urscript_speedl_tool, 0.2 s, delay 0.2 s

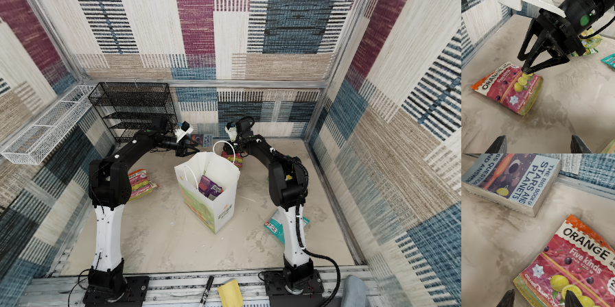R -3 679 666, -46 71 54, 86 18 48, 40. L -155 624 614, 91 39 15, 23 -15 -96, 51. Camera 807, 1 73 68, 100 -1 0

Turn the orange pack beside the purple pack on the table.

speedl(in_tool([-0.010, 0.014, 0.036, -0.26, -0.11, 0.13]), a=5) # right
rq_move(145) # right
speedl(in_tool([-0.059, -0.042, 0.063, 0.01, 0.09, -1.23]), a=5) # left
rq_move(112) # left
